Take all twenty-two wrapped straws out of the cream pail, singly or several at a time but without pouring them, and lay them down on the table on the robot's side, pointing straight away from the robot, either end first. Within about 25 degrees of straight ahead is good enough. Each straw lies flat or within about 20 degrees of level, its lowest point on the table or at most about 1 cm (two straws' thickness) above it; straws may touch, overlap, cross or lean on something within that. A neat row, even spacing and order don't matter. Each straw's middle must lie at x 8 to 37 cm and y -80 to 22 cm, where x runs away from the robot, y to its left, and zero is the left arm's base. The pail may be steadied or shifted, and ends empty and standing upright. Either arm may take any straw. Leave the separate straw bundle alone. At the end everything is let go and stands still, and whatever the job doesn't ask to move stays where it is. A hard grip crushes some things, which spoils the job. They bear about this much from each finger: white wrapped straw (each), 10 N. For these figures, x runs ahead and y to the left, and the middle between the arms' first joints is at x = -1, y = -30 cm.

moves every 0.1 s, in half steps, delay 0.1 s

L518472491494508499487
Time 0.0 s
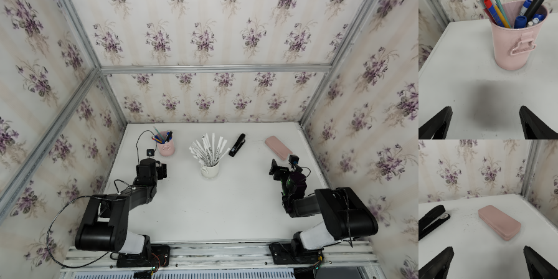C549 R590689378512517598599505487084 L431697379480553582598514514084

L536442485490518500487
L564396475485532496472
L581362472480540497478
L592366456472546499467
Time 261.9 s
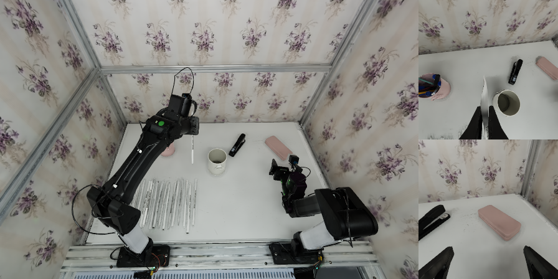C549 R590689378512517598599505487084 L486637386525567570596490475006

L554570362478564531500
L540552380485554526500
L520524420492534516500
L506508451494520509500
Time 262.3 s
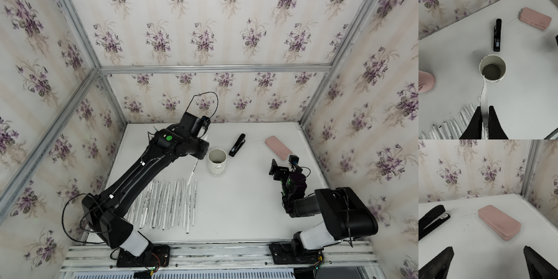C549 R590689378512517598599505487084 L495649367533579552585500447006

L498496471498510504500
L497492480498506501500
L497492480
L498492481
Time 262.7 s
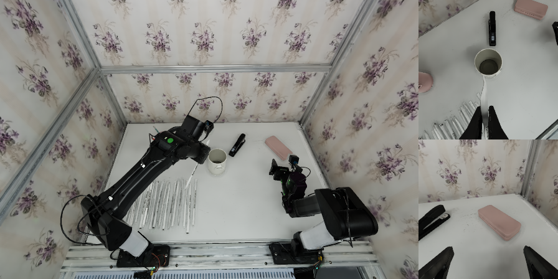C549 R590689378512517598599505487084 L496650365533580549582502442006

L498490484
L500492487
L501496492
L502500496
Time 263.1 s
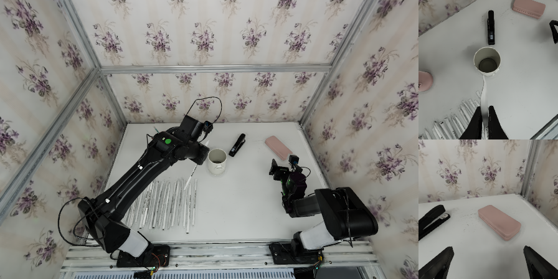C549 R590689378512517598599505487084 L495649363534581549581501442006

hold
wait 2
L469518498494494502500
L438538497488488504500
L394562495479480506500
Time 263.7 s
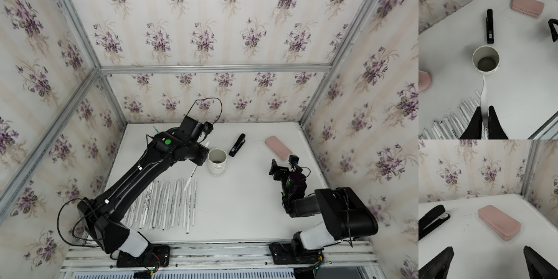C549 R590689378512517598599505487084 L494650362534581547581501442006

L365576496473474508500
L354584492470474510500
L356588488467476510500
L359590485467478510500
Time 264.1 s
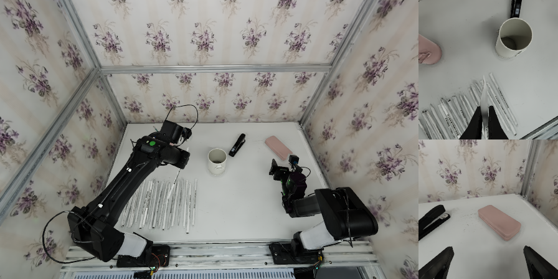C549 R590689378512517598599505487084 L472661362523588541590497456006

L361590484469480508500
L362588483469480508500
L362590483466480508500
L361594484464480509500
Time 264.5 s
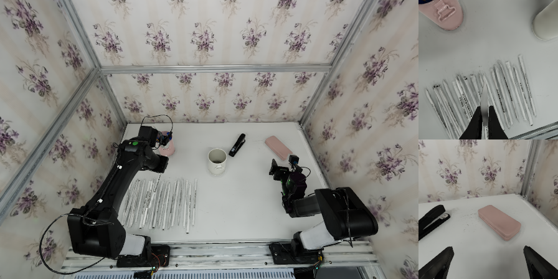C549 R590689378512517598599505487084 L448674360513594530596496471006

L360602482462480509500
L358604481462480509500
L356600480464480509500
L357600482466480511500
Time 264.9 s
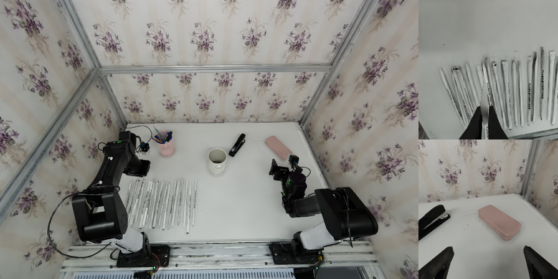C549 R590689378512517598599505487084 L425688358506599514599495487006

L355596486466480511500
L378594494473484510500
L400592503480488510500
L440580503489496508500
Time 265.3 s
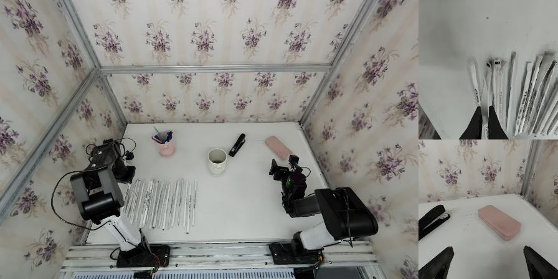C549 R590689378512517598599505487084 L404704357503600499600497500006

L465568506492498506500
L482544506496500505511
L490532497494500502511
L494524489493498500507
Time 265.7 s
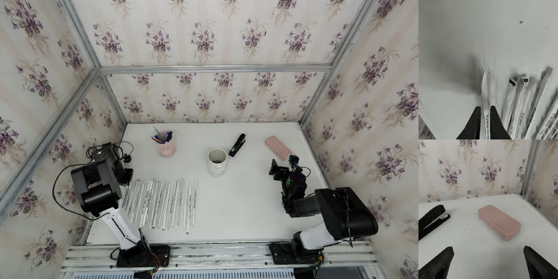C549 R590689378512517598599505487084 L399711359500600498600500501013

L496522485492498499500
L497522482489498498500
L498522481489498498500
L501520482490498497500
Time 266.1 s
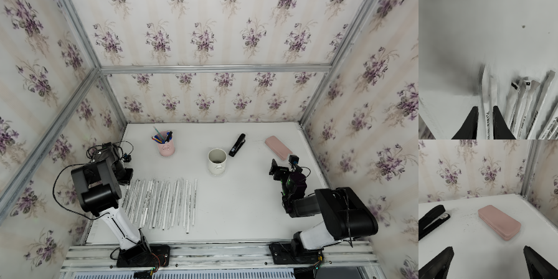C549 R590689378512517598599505487084 L398712359499600499600501501017

L502512486493500498500
L501504492
L499500496
L499500496
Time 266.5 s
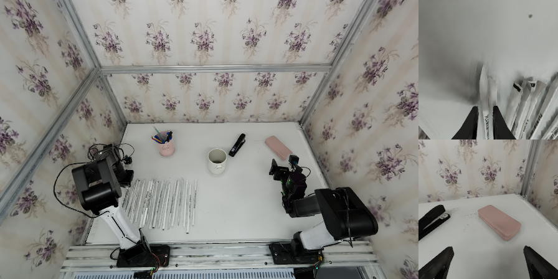C549 R590689378512517598599505487084 L399714358500600496600500501017

L499500496
hold
hold
L500478500
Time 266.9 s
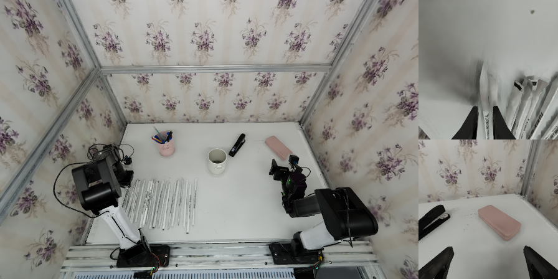C549 R590689378512517598599505487084 L398714357500600495600500501017

L501456502
L504416502508500501517
L505382504517500502517
L516348498530498503526
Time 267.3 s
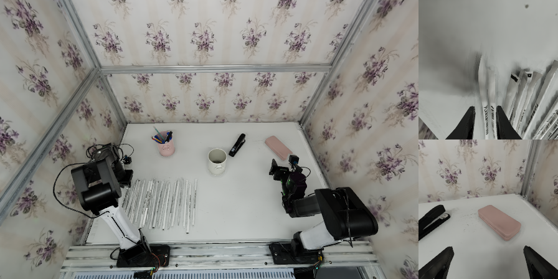C549 R590689378512517598599505487084 L399710356501600493600499501029

L524328495538498504518
L539332486546500501526
L553346481549500499517
L556378478546500495525
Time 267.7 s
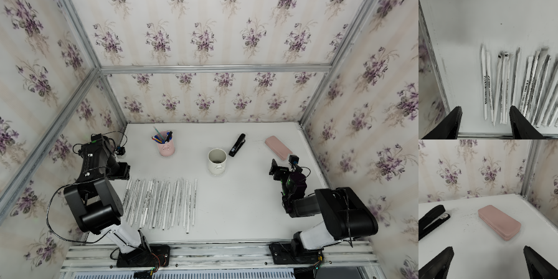C549 R590689378512517598599505487084 L402686355497599511600503501063

L558410477541500494517
L542452486527500492509
L524476499517500492500
L513488510511500494500
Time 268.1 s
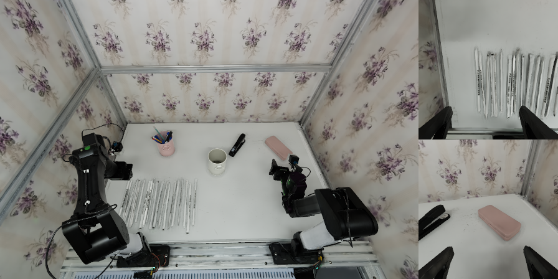C549 R590689378512517598599505487084 L408673350497596527600502501083

L508492511510498497500
L507492510509498498500
L506492511509498498500
L504488512510498500500
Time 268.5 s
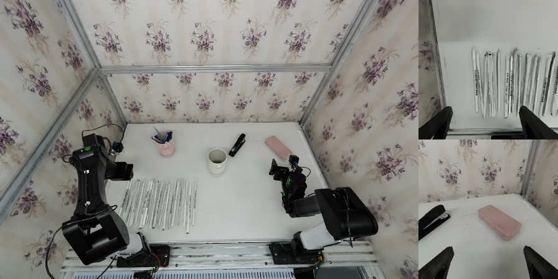C549 R590689378512517598599505487084 L409673350499596528600501501083

L503486510510500500500
L500490507508500501500
L501494504
hold
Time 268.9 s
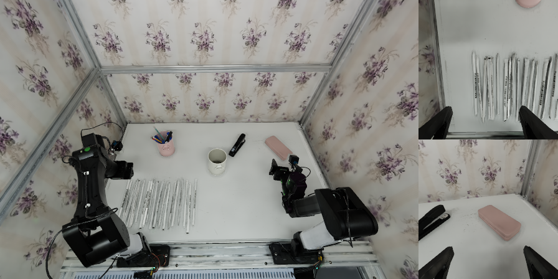C549 R590689378512517598599505487084 L409671351499595532600500502083

hold
hold
hold
hold
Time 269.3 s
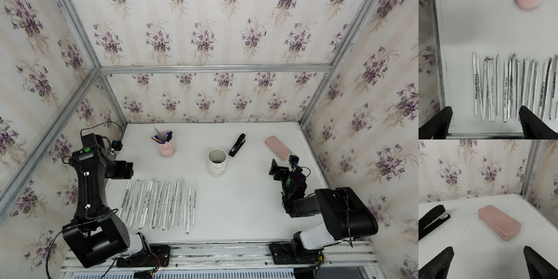C549 R590689378512517598599505487084 L409671351499595533600501502083

hold
hold
hold
hold
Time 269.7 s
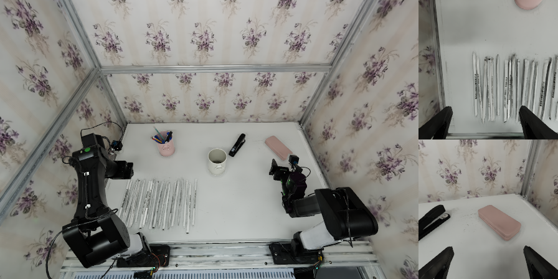C549 R590689378512517598599505487084 L409671351499595532600501502083

hold
hold
hold
hold
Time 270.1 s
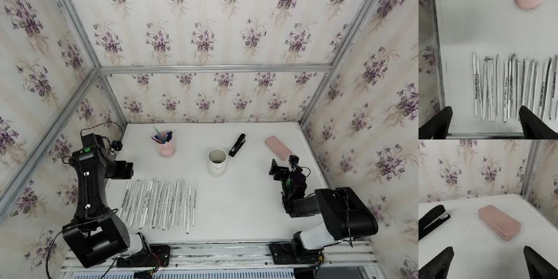C549 R590689378512517598599505487084 L409671351499595532600501502083

hold
hold
hold
hold
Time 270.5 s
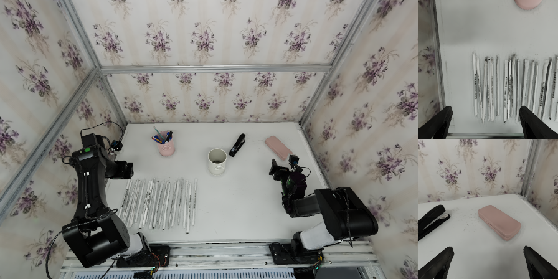C549 R590689378512517598599505487084 L409671351499595532600501502083

done
